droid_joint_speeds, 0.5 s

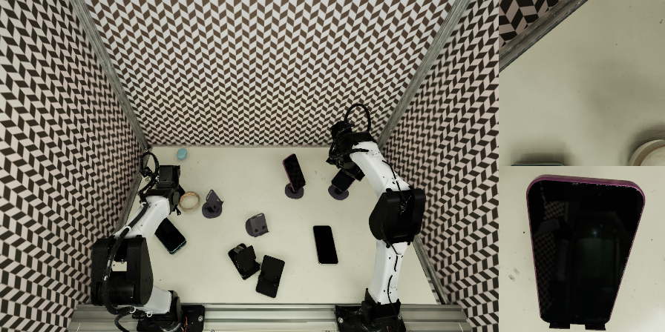R joints 7 120 113 -67 25 48, 472 -310 167, 31 -38 -87, -70 -71 6, 93. L joints 1 86 56 -25 -29 -34, 367 393 135, 48 49 -73, 71 -71 -1, 93. Camera -112 63 905, 63 0 -78, 0 -100 0

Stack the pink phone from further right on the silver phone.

[0.00, 0.01, 0.00, 0.00, 0.00, -0.01, 0.00, 0.00, 0.00, 0.00, 0.00, 0.00, 0.00, 0.00]
